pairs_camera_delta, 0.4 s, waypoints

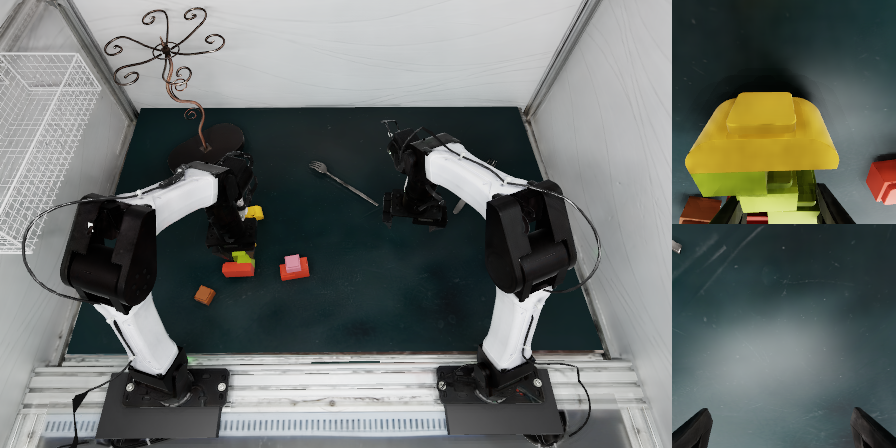R 168 2 900, 2 51 86, 99 9 -8, 88. L -215 69 906, 6 61 79, 100 -7 -3, 46. Camera 861, -1 -50 -87

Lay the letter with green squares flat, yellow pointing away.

R: grip=+1 | L: position x=+0 y=+3 z=+7 rotation rx=+0.4 ry=+0.0 rz=+0.0 grip=-5
